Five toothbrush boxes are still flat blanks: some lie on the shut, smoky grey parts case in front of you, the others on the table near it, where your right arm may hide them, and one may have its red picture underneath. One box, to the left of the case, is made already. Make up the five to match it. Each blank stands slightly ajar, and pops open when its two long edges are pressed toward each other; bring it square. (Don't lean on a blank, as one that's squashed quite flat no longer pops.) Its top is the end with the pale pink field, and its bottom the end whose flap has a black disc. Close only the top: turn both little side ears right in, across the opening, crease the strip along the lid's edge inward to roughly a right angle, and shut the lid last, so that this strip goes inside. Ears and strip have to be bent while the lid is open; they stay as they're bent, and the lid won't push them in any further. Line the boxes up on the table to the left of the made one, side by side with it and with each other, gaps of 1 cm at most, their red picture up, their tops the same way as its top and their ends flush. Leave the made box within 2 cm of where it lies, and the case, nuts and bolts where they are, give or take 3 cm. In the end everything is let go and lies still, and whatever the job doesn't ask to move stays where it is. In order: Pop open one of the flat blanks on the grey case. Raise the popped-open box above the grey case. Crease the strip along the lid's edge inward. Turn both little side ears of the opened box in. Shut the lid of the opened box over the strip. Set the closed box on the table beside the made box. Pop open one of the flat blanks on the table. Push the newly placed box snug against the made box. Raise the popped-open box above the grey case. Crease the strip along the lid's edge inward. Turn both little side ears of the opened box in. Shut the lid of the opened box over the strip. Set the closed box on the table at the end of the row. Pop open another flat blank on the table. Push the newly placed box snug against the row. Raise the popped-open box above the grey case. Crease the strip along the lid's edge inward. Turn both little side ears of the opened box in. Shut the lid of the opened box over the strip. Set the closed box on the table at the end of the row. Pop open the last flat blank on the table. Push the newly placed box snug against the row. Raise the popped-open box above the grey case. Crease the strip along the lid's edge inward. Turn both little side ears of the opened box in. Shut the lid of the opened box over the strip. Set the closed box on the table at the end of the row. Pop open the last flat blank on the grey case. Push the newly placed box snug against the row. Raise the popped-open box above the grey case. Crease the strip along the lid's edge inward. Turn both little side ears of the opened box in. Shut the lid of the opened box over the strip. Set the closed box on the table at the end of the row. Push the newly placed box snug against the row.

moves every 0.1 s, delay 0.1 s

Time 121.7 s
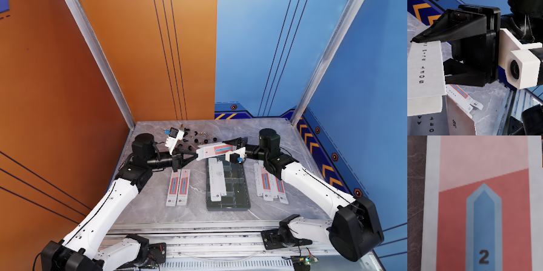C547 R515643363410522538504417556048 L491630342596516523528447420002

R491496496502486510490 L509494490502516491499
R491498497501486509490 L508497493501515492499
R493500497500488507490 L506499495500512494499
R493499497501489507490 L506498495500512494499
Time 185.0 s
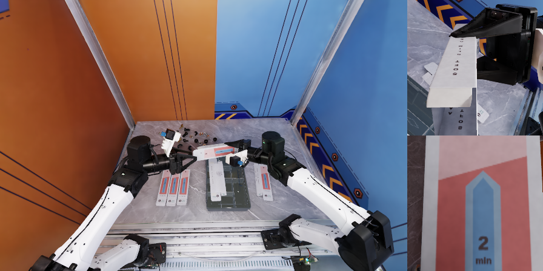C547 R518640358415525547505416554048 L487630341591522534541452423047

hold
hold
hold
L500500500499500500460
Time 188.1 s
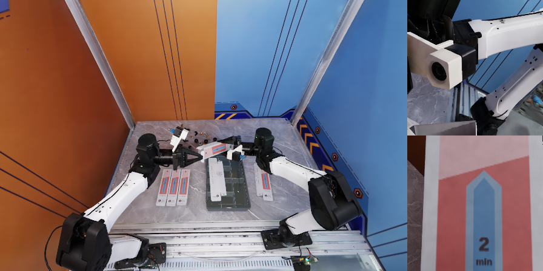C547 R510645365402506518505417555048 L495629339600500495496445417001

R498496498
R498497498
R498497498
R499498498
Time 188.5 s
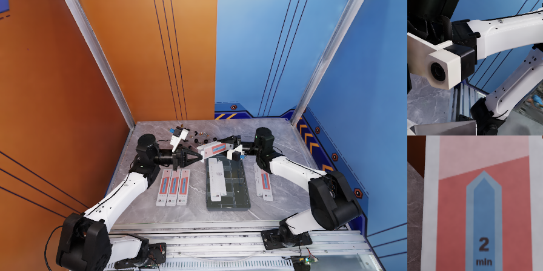C547 R510644365402506518505416554048 L495628338600499495496446416001

R499499498
R499499498 L500501502
L500501502
L500501502
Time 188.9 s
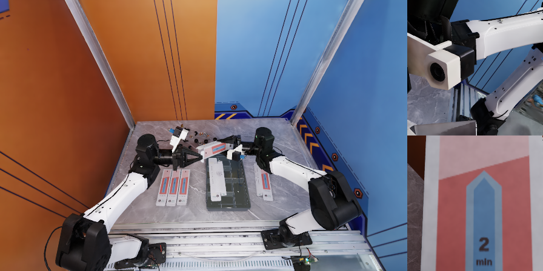C547 R510644365402506518505416554048 L495628338600499495496446416001

L500501503
L500501503
L500501503
L500501503
L500501502
L500501502
L485501503499499500540
R501500498 L470501503499499500540
R502500501 L470502499498501501540
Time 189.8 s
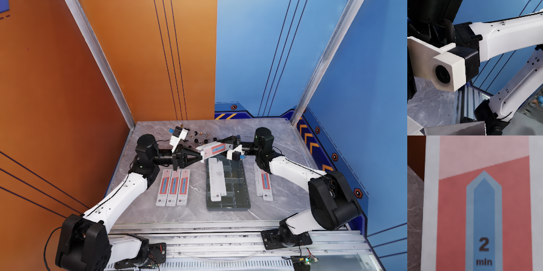C547 R509644363401506516504417556048 L494628340600499498498448415026

R511498502503509495490 L471501494497500503540
R516495499503515492490 L473501490496499505534
R521493497503521488490 L477502490495496507515
R523497497502525486490 L483498490495495508500
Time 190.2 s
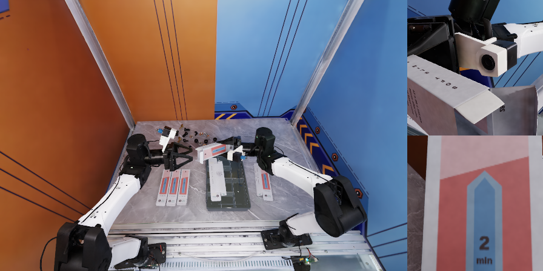C547 R510641360402508518504417556048 L484630344600503509509450414078

R523507499499527483490 L489499491495494508500
R524513502497529481490 L490502494494493507500
R520516507497524484490 L492502493472493499500
R517516512499518488490 L495498492450494491500
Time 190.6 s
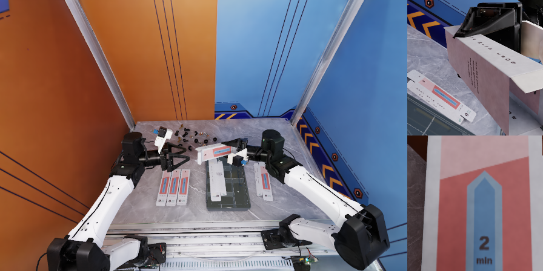C547 R514636354408517534505416555048 L480632345597513521525451416078

R514517516500513491490 L498493490433494483500
R511515515500510492490 L500489489425494479500
R509511513502508494490 L500487489421493476500
R508509512502507495490 L501486488419493475500
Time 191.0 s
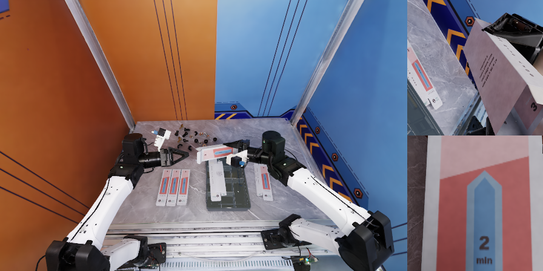C547 R516638355412523541505418557048 L479634345595517525526413458078

R507506510503506496490 L501485488418493475500
R505504507502504497490 L501485488417493475500
R503503504 L511486490438496480500
R501502502 L519486492460500485500
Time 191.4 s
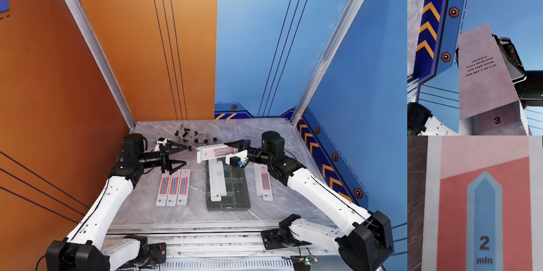C547 R517640357415525545504416555048 L479634345595518527510405529078

L522487493478503490500
L522489495487504492500
L518493498490504494500
L515495498492505494500
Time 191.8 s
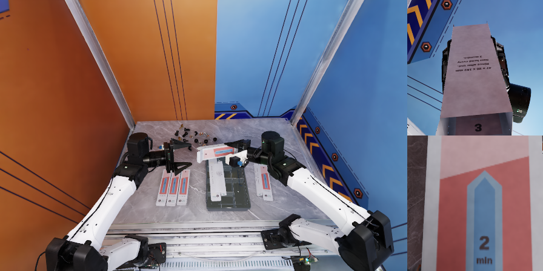C547 R517640357415526546504416554048 L485633345595517527502412548078

L514496497493505495500
L512494495494506495500
L512495494494506495500
L511495494494506495500
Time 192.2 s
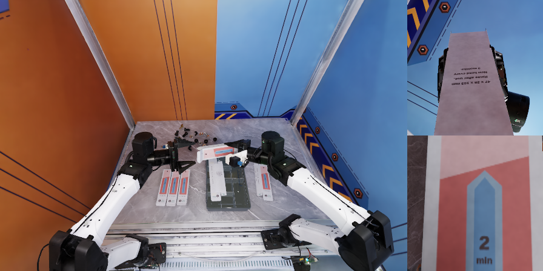C547 R517640357415526546504416554048 L488633347595517528501413549078

L512495494494506495500
L510495492494507495500
L508495491494507495500
L506495491495507495500
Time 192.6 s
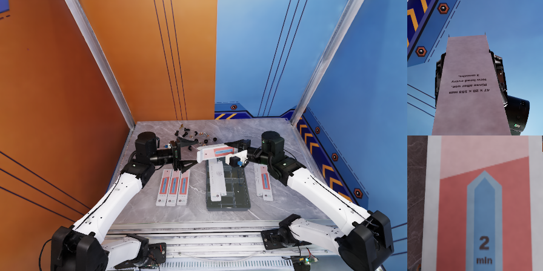C547 R517640357415526546504416554048 L490634348594517528501413549078

L505495490495507496500
L505496489494507496500
L505496489494507496500
L505496489494507496500
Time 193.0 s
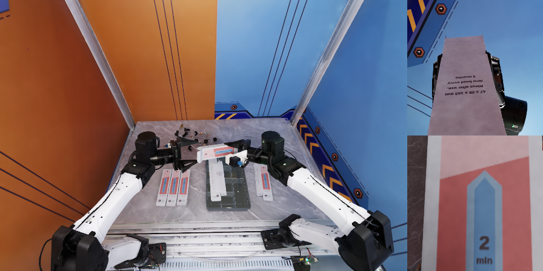C547 R517640357415526546504416554048 L491633348595516528500413550078

L504497490496507497500
L503497492497506498500
L502498494499504499500
L501497497
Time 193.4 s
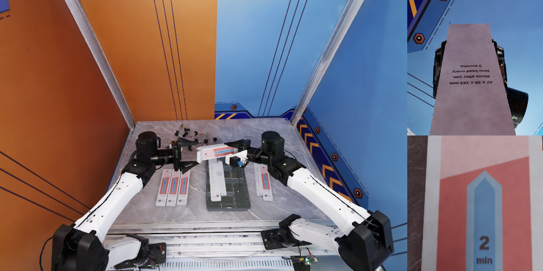C547 R517640357415526546504416554048 L492633346596515523500416554078

L500497499
L499498500
L499498500
L499498501
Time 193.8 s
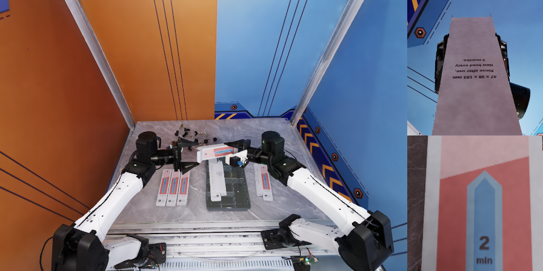C547 R517640357415526546504416554048 L492633345597515521501416554078

L499498501
L499498501
hold
hold
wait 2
